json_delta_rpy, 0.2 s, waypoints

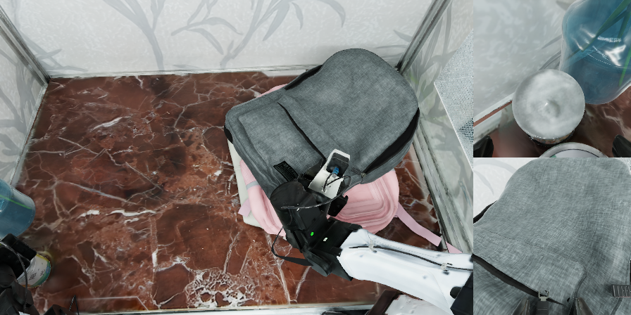R 306 -226 160, 85 -47 -22, -50 -86 -8, 37. L 150 491 103, 48 65 -59, 81 -59 0, 93. Camera -7 -26 789, 48 0 -87, -4 -100 -2

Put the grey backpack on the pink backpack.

{"right": {"position": {"x": 0.3, "y": 3.4, "z": 5.2}, "rotation": {"roll": -2.6, "pitch": 3.0, "yaw": 1.9}, "grip": 0.41}, "left": {"position": {"x": 14.2, "y": 20.0, "z": -4.6}, "rotation": {"roll": -6.5, "pitch": 4.4, "yaw": 0.4}}}
